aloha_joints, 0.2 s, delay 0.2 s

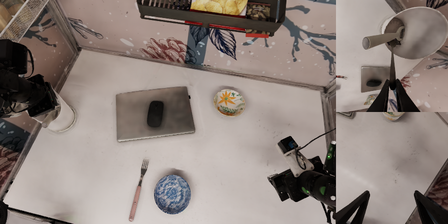R joints -4 79 66 -54 -7 -41, 316 -309 153, 38 11 -92, 57 -81 14, 86. L joints 17 99 99 -70 4 -109, 373 402 206, 32 3 -95, 77 58 28, 12. Camera 148 0 758, 42 9 -90, 21 -98 0
[0.297, 1.736, 1.729, -1.227, 0.076, -1.905, 0.14, -0.073, 1.386, 1.143, -0.945, -0.122, -0.719, 0.99]

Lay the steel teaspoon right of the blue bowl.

[0.203, 1.628, 1.738, -1.234, 0.001, -1.925, 0.00, -0.073, 1.386, 1.143, -0.945, -0.122, -0.719, 1.00]
